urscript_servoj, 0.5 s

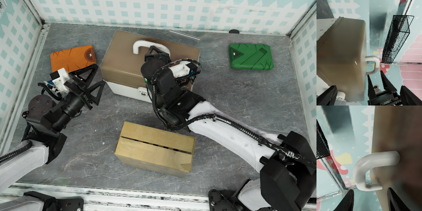R joints 44 95 67 7 33 109, 420 -40 247, 94 12 -31, -32 8 -94, 43. L joints -17 80 27 52 21 -91, 369 131 222, 79 -61 -2, 3 1 100, 90. Camera 19 -34 807, 39 -2 -92, -4 -100 1
servoj([0.7625, 1.6559, 1.1659, 0.1152, 0.5698, 1.9097]) # right
rq_move(134) # right
servoj([-0.3030, 1.3921, 0.4751, 0.9057, 0.3595, -1.5864]) # left
rq_move(2) # left

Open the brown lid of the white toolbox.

servoj([0.6583, 1.7844, 1.4561, -0.1711, 0.4093, 1.9743]) # right
rq_move(131) # right
rq_move(1) # left
